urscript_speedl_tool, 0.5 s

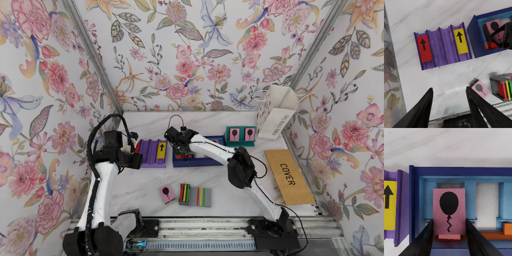R -43 796 500, -3 91 42, 100 0 6, 53. L -264 690 384, 9 88 47, 98 0 -20, 61. Camera 881, 0 77 64, 100 0 0

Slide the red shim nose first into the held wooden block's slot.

speedl(in_tool([-0.003, 0.000, 0.005, 0.01, 0.00, 0.00]), a=5) # right
rq_move(145) # right
speedl(in_tool([0.000, 0.000, 0.000, 0.00, 0.00, 0.00]), a=5) # left
rq_move(86) # left
